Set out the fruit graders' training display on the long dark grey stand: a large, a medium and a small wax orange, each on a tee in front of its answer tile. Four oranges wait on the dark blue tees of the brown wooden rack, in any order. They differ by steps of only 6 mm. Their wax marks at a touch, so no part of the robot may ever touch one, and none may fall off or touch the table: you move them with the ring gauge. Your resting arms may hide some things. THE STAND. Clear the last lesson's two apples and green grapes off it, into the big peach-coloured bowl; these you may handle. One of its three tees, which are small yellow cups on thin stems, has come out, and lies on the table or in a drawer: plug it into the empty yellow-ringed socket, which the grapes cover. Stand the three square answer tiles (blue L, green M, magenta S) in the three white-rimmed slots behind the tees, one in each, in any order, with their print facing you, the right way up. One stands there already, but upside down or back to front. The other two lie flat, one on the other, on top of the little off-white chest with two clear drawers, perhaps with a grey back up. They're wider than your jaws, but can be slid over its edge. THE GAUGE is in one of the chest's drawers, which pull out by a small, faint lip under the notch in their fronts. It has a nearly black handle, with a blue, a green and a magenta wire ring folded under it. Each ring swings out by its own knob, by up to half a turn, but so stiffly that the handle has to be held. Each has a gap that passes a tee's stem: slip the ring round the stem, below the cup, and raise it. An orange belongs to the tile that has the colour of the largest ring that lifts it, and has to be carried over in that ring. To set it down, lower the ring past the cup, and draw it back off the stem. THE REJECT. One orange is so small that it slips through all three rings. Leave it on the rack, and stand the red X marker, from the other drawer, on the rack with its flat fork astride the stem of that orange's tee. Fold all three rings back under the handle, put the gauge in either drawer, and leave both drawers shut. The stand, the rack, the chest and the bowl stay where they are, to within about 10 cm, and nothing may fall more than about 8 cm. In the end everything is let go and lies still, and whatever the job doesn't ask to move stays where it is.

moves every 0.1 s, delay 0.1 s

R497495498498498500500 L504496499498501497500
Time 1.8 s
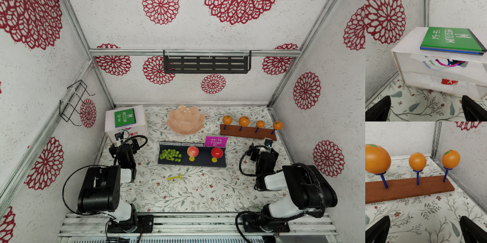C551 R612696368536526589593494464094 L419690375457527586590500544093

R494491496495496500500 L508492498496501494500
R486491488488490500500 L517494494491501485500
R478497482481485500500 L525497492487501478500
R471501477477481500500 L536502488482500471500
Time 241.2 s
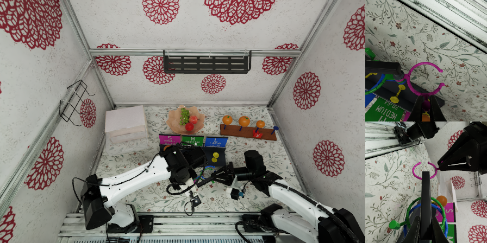C551 R535680319404529500474412540014 L504677312515599507413517454010

R510489505485514504490 L518488509499497471491
R512487506482517505490 L521485511499496466491
R514485507480520507490 L524481514498492462491
R515482508480522508490 L525477517498488460491
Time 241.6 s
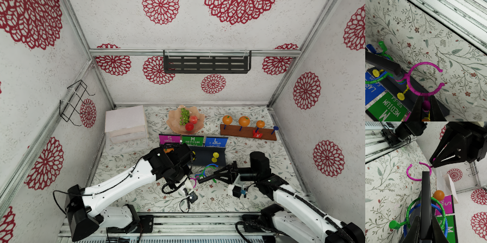C551 R537675320404525508483417554014 L506674313539592508423537448010

R515480509480522510490 L527474519498483460491
R515480510480522511490 L527472521497479460491
R515480511480522513490 L528470522496475462491
R515480512481522514490 L528469523496472463491
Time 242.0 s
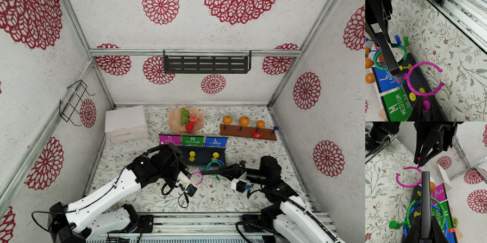C551 R542667321405518525504426568014 L510669316567572515451559436010

R515480513482521515490 L528467525497469465491
R515480513484520516490 L525466527497465467491
R515478513486520518490 L524464528498462468491
R515476514487520519490 L524462530500460469491
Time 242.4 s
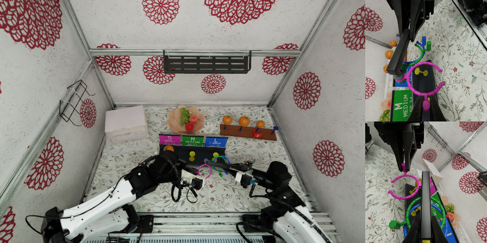C551 R546660323409510541527439575014 L518663319580551531488565425010

R515474515489520520490 L524460531502458470491
R516472517490521521490 L523459532503457470491
R515472516493520521490 L524460530505458472491
R515471515495518521490 L525461528506460475491
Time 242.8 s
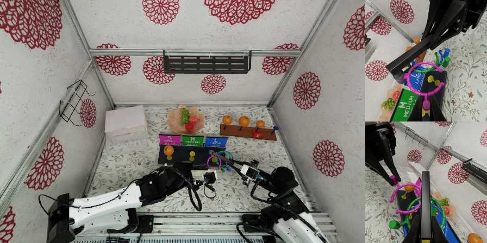C551 R549653326417501555549454574014 L528656322576533556528561426010

R513472513497516520490 L523463525508465479491
R511474510499513518490 L521467523509468482491
R508478507500510515490 L517473518509475486491
R506481505501508513490 L515477515508479489491
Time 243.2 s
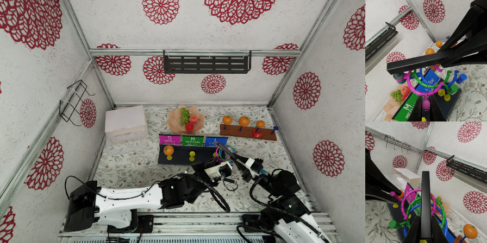C551 R552648329425493566563465569014 L537650326563519576555557440010

R504485503501505509490 L510483511506486493491
R502488501502503507490 L507487507505490496491
R501491500502501505490 L503490505504493498491
R500492499502500505490 L502491504504495499491
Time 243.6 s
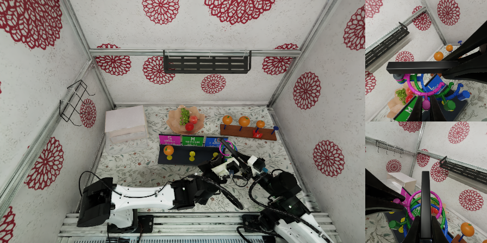C551 R553645330430488570570471565014 L541646329552511584567555451010

R500493499502500504490 L502492504503496499491
R500493499502500504490 L502493504503496499491
R500494499502500504490 L502493504503496499491
R500494499502500503490 L501494503503496499491
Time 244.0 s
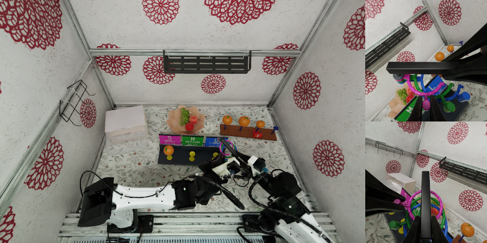C551 R553645330430487571571471565014 L542646329552511585568555452010

R500495499502499503490 L501495503502497499491
R500496499 L500496503502498499491
R500497499 L500497503
R500498500 L501498502
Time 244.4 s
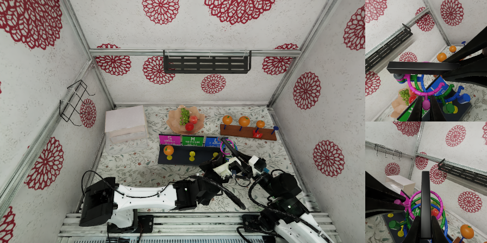C551 R553644330431485571572472564014 L542645329550509586568557454010

hold
hold
hold
hold
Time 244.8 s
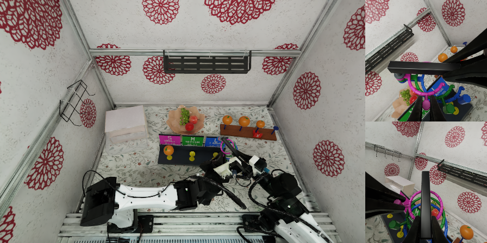C551 R553644330431484571572472564014 L542644329549508587569557455010

hold
L500500499499501499514
L501500499499501499512
L500500499499501499510
R500505501500502496490 L499500499
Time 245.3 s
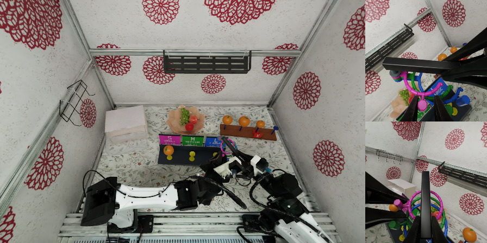C551 R553642330430482569571475565014 L542644329549508587571555455021

R501506502500502496490
R501506502500502496490
R501506502500502496490 L498500498
R501506502499502496490 L497500496
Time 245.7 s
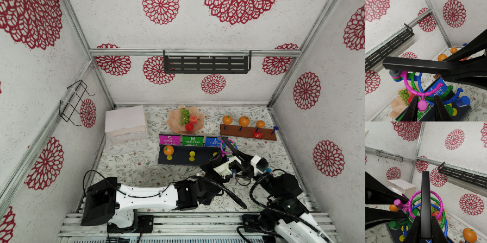C551 R553642330430482569571474565014 L542644329549508587571554455021

R500505501499501497490 L494500492
R500504501 L491499488500499502500
L488499485
L486501484
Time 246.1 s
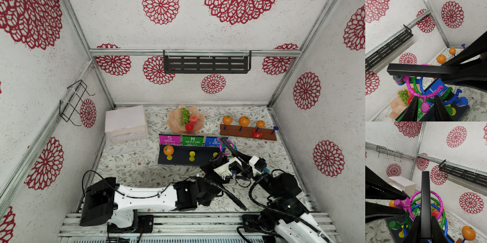C551 R553644330430484570571472565014 L542643327551508586570554454021

R501498500 L487503487502497500500
R501498500 L489505491503496498500
R501497500 L494506493505496495500
R501497500 L499504495507496492500
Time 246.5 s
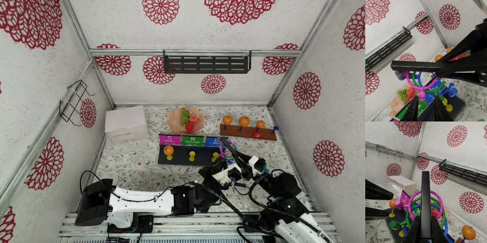C551 R553644330430485570571472565014 L541644322552506585570554453021

R500497500 L504508496509496491500
R500497500 L507514495509496491500
R500498500 L507515494509496491500
L506511494509496490500
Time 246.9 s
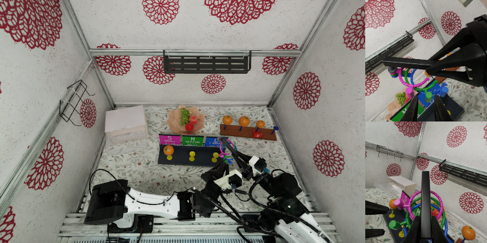C551 R553644330430484570571472565014 L544648321552497586573553458021

L503509495508496491500
L501510496507496493500
L498507497505496495500
L497507500504497497500
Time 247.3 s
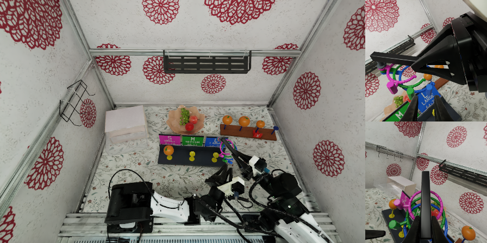C551 R553644330430484570571472565014 L548652319550488586577551462021

L497508502503497498500
L497508502502497500500
L499509504
L500506505
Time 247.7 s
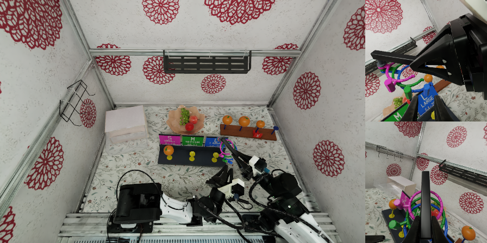C551 R553644330430484570571472565014 L548654319549483586580549464021

L500505506
L501504508
L503503510
L504503509
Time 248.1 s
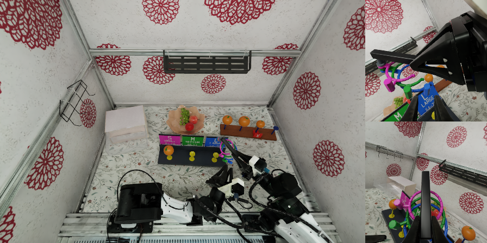C551 R553644330430484570571472565014 L548654319548483586580549465021

L504505507
L504507506
L504508505500500503500
L503507504
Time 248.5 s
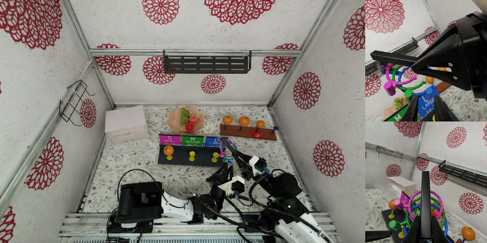C551 R553643330430484569571472565014 L549653321547482586581548466021

L503507504
L503507503
L503507503
L502506502
